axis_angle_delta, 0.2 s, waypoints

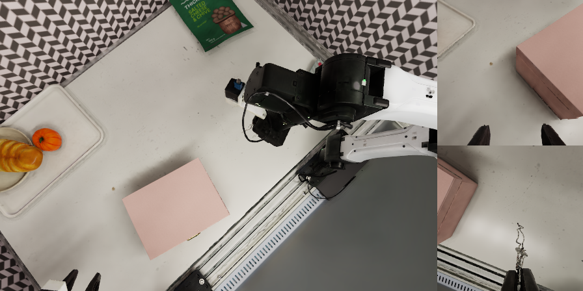R 199 -151 223, 22 20 -96, 33 -94 -11, 2. L 208 346 196, 50 -60 -62, -76 -64 0, 43. Camera 155 17 752, 13 -13 -98, -67 -74 1

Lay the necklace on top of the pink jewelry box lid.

right position: -3.4 4.8 3.8; rotation: 0.12 -0.36 0.93 20.6; gripper: 0.0
left position: 0.0 0.0 0.0; rotation: -0.22 -0.38 -0.90 0.4; gripper: 4.4
